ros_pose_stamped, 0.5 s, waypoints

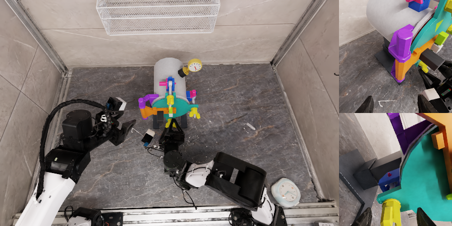R 346 12 121, 100 -1 -1, 1 -40 92, 55. L 319 166 245, 66 -56 -50, -64 -77 0, 50. Camera 33 30 838, 45 -2 -89, -4 -100 0
right_pose: {position: {x: 0.3464, y: 0.0121, z: 0.1207}, orientation: {x: 0.597, y: 0.388, z: 0.585, w: 0.388}}
right_gripper: {position: 0.0549}
left_pose: {position: {x: 0.3192, y: 0.1658, z: 0.2446}, orientation: {x: 0.813, y: -0.296, z: 0.471, w: 0.173}}
left_gripper: {position: 0.0503}

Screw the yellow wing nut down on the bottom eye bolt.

right_pose: {position: {x: 0.3462, y: 0.0132, z: 0.1176}, orientation: {x: 0.599, y: 0.386, z: 0.585, w: 0.387}}
right_gripper: {position: 0.0151}
left_gripper: {position: 0.0513}
